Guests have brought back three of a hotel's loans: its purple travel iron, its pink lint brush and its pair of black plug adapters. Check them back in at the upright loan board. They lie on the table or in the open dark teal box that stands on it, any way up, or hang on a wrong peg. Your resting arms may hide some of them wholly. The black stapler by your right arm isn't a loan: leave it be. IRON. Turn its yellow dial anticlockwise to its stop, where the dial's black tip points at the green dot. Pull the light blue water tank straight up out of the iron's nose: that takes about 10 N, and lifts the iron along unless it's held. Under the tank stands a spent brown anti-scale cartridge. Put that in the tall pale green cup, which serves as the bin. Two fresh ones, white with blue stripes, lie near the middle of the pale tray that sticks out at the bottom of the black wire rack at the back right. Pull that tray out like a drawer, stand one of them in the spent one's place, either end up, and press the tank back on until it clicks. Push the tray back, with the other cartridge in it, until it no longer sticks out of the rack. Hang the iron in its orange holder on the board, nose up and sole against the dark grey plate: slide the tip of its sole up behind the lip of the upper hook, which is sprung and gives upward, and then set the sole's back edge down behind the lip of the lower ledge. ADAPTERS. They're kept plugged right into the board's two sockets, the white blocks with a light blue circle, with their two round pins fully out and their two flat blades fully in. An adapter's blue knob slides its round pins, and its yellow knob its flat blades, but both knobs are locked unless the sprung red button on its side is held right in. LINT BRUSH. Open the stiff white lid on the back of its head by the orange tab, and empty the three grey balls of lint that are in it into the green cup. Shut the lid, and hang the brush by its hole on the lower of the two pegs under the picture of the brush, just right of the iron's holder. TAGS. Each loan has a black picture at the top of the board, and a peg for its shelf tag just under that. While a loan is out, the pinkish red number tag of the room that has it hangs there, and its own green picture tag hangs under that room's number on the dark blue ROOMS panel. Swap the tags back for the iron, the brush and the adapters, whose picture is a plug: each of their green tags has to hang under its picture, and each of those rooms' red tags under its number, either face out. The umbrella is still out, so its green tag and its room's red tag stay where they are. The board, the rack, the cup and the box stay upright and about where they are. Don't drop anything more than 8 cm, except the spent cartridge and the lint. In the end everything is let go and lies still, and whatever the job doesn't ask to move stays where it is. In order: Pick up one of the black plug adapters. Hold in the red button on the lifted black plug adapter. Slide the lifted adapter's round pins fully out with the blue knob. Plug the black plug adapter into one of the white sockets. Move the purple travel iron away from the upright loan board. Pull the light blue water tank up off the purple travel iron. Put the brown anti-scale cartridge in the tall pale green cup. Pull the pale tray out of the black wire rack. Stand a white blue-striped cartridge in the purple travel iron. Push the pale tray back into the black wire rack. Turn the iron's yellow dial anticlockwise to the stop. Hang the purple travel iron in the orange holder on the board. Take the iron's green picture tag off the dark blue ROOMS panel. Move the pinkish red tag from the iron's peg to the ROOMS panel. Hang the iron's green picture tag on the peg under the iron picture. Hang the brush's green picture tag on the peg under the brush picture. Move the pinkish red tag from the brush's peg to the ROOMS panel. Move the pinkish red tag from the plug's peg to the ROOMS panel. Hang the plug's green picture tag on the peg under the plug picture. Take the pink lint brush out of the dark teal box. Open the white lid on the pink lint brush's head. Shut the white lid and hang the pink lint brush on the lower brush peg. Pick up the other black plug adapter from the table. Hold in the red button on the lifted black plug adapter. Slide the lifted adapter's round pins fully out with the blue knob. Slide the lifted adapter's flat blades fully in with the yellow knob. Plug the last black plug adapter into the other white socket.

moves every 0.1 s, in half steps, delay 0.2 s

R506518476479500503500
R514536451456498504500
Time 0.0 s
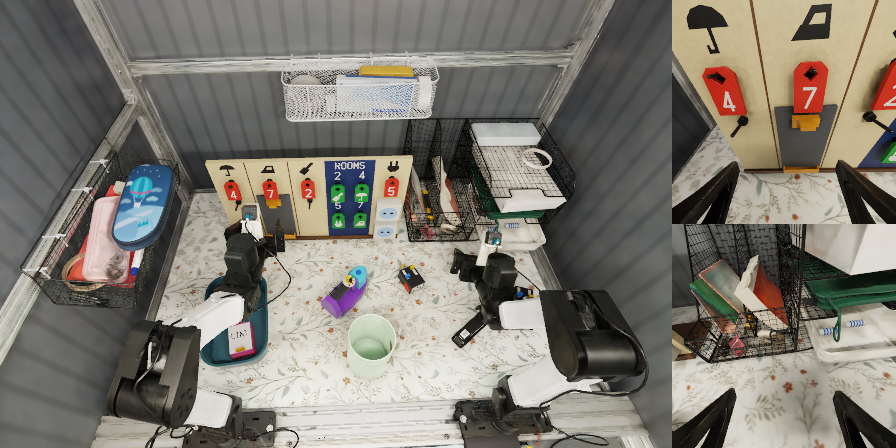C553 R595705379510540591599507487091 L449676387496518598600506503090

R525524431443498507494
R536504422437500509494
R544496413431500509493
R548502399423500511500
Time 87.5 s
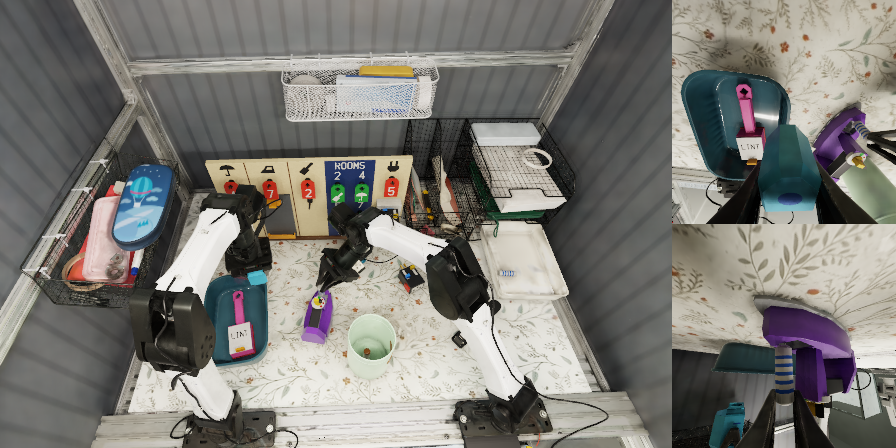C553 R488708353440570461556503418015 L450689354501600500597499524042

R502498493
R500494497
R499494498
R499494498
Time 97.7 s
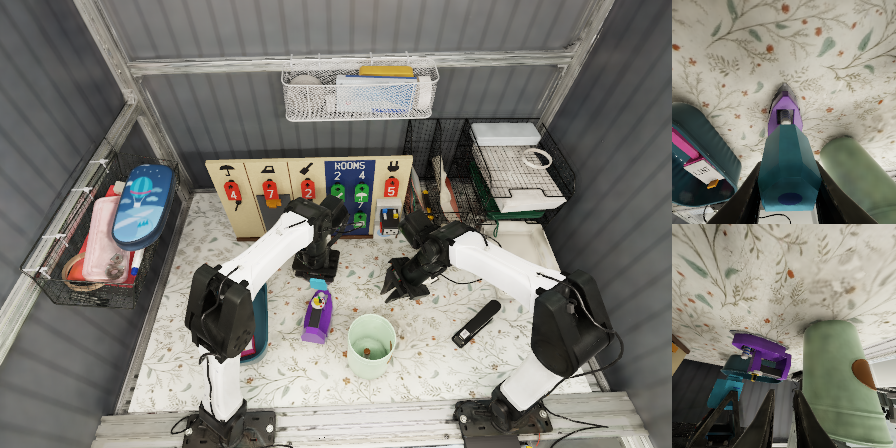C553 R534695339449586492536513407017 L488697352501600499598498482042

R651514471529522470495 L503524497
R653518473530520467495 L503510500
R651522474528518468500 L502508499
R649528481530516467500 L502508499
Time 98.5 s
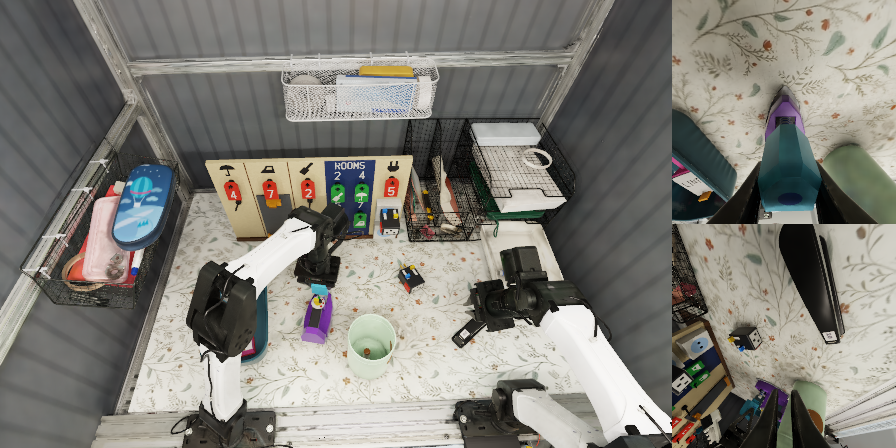C553 R582695331476590537511541409011 L488702352501600498598499483042

R612536520530508474500
R608532529532506473500
R609526539536506472500
R618528544538508468495
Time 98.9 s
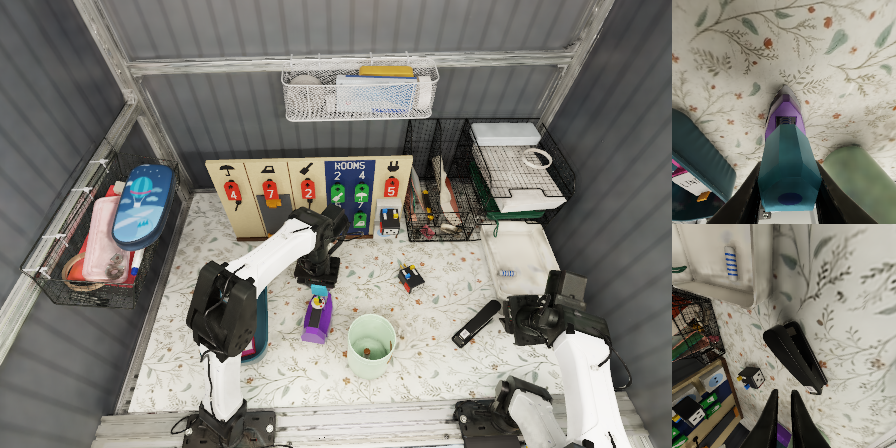C553 R603701330494587550504550413011 L488702352501600498599499483042

R629530550543510464495
R634542549540514466493
R633552545537518469500
R598542553527514477500
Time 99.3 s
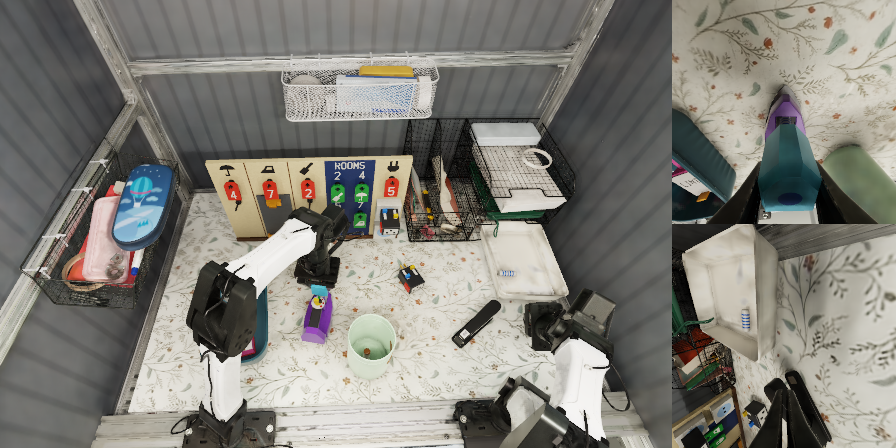C553 R621709332511579561500561421000 L488702352501600498599499483042

R566526565520510483500
R535502572517500486500
R517498567511498491500
R516492547508500494500
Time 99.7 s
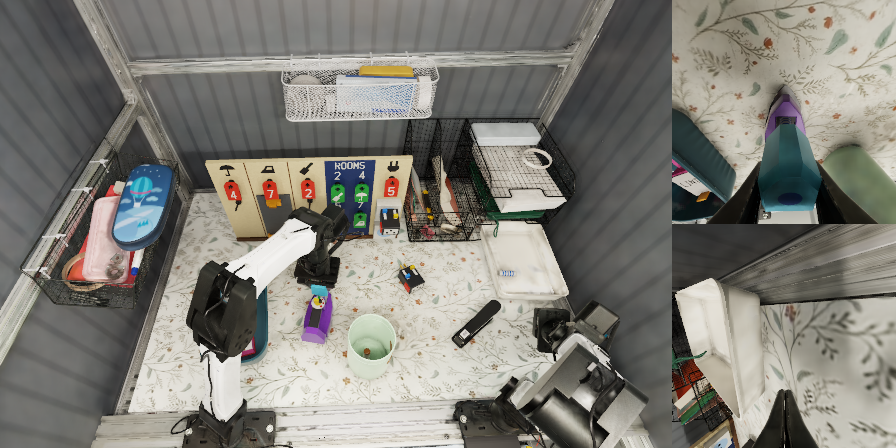C553 R629719337515576563497564423000 L488702352501600498599499483042

R520486533506502492500
R522488520506504492500
R516494515505504493500
R512496514506502495500
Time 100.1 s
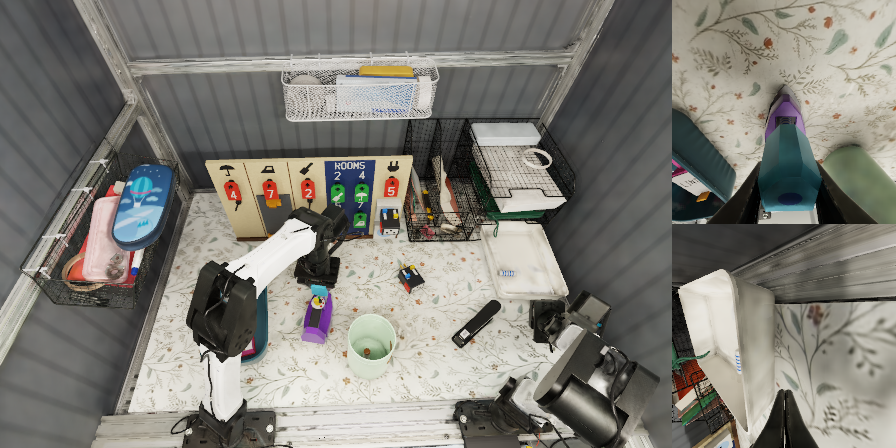C553 R630719341515575564499565424000 L488702352501600498599499483042

R512496514505502496500
R509496511
R506498508
R505496506
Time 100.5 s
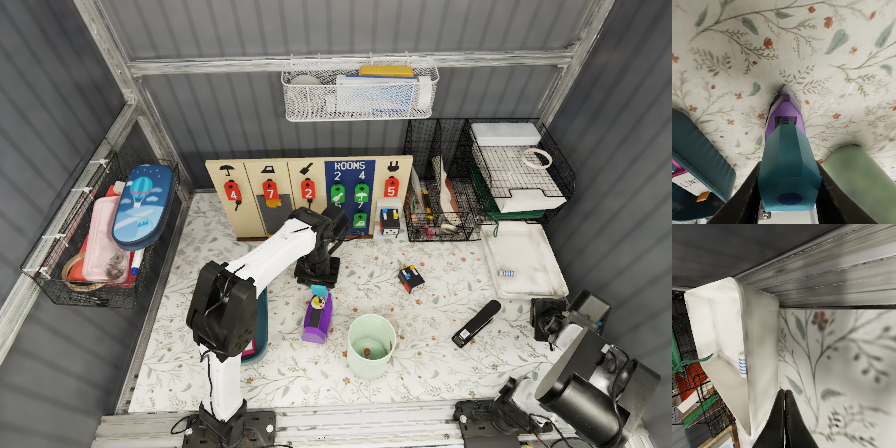C553 R631719342517574565499566425000 L488702352501600498599499483042

R504496505
hold
hold
hold
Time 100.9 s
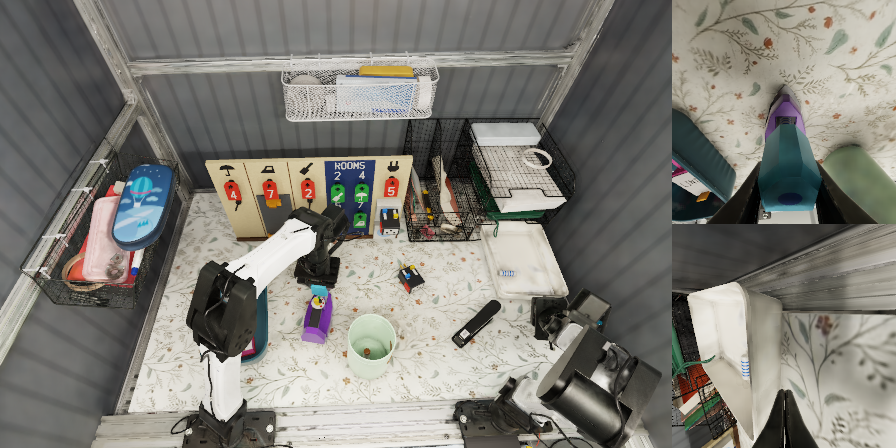C553 R631718343518573566499567426000 L488702352501600498599499483042

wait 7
L500504497
L500508494499502498490
L500506494
hold
L505496503
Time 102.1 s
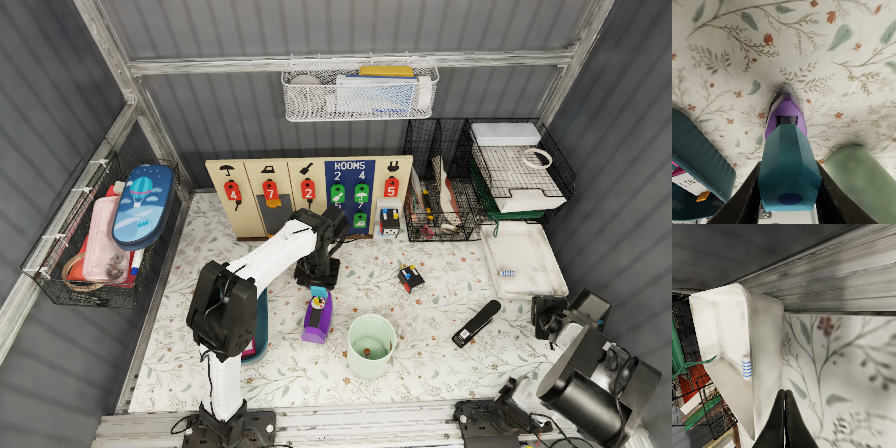C553 R631718343518573566499567426000 L488704351500600497599500483042

L505496503
L504496502
L504496502
L503496500
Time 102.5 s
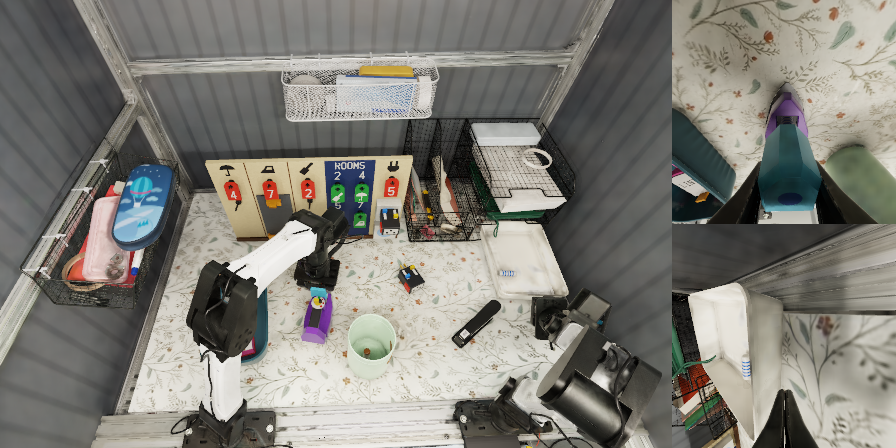C553 R631718343518574565499567425000 L488704351500600497599499483042

L502494499
L500496500
L500496500
L500494500
L500496500
L500496500
L501502502503500497490
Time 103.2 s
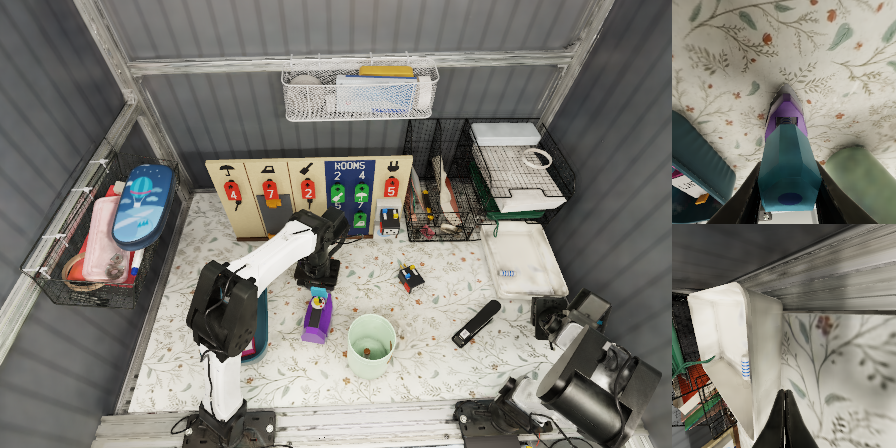C553 R631718343518574565499567425000 L488704351501600497598499483042

L504508505
L504514505
L505518506
L504522505
L503524503
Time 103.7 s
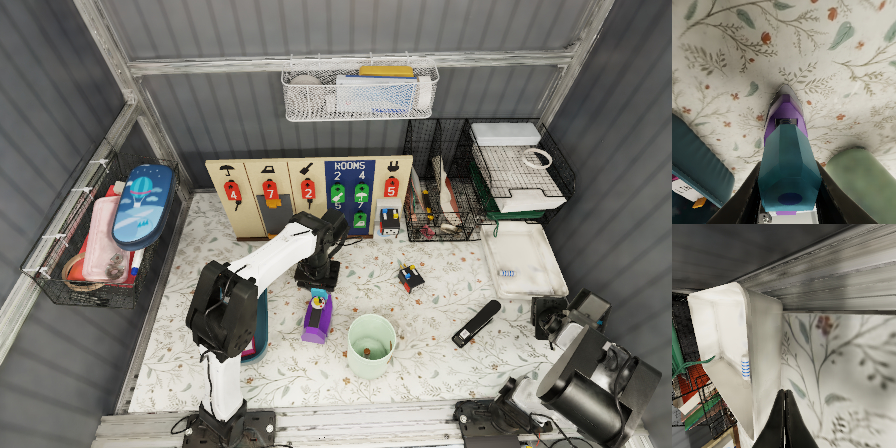C553 R631718343518574565499567425000 L488706351501600498598499483042

L503522503
L501522502
L501514502
L501508504
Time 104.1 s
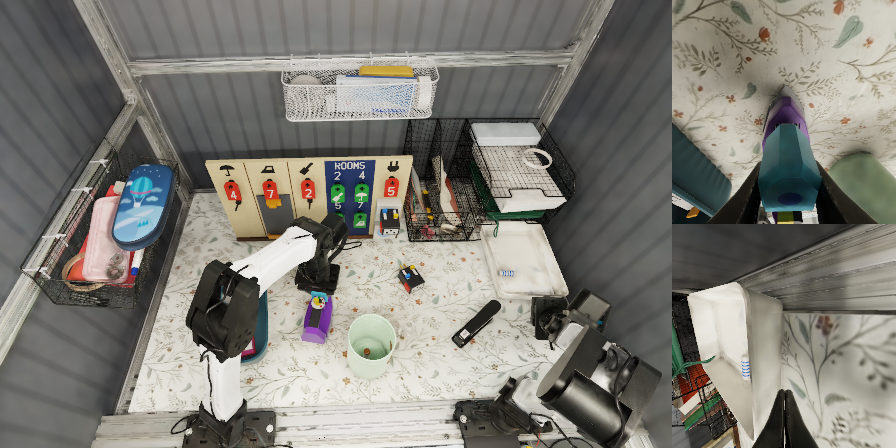C553 R631718343518574565499567425000 L488709351501600498598499483042

L501502504
hold
hold
hold
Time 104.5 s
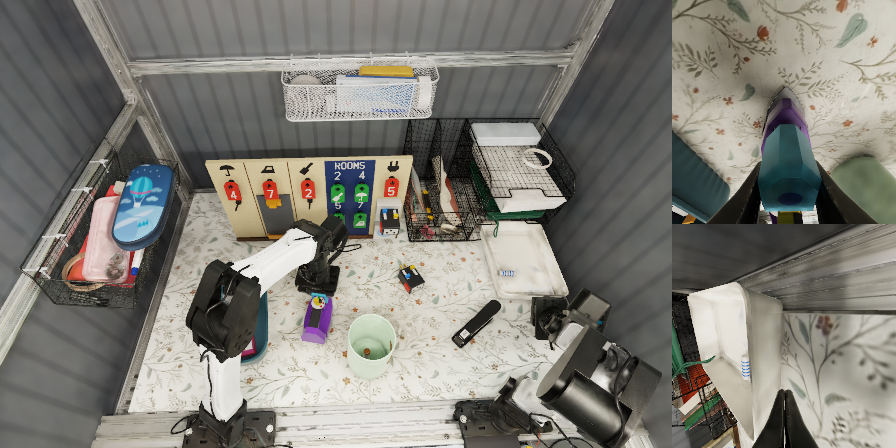C553 R631718343518574565499567425000 L488710351501600498598498482042

L501506502
L503510503498500501490
L501518502
L500524500
L497532497494500502490
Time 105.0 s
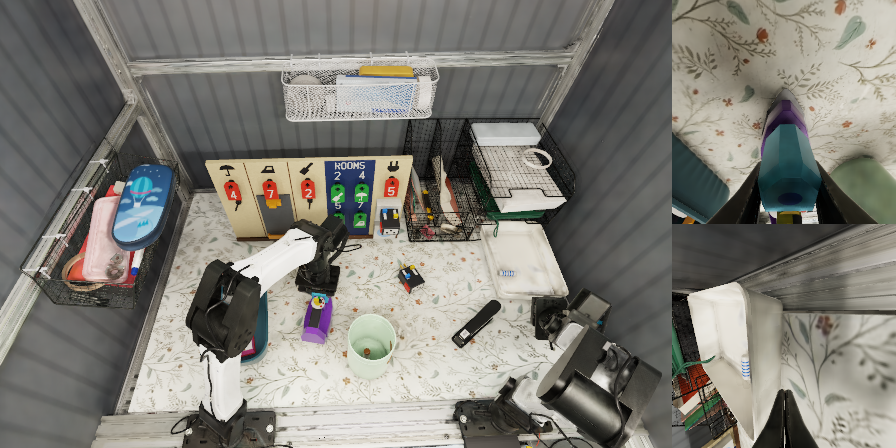C553 R631718343518574565499567425000 L488711351502600499598498482042

L494536492491500505490
L494536492491500505490
L494540492491500508490
L494534490492500506490
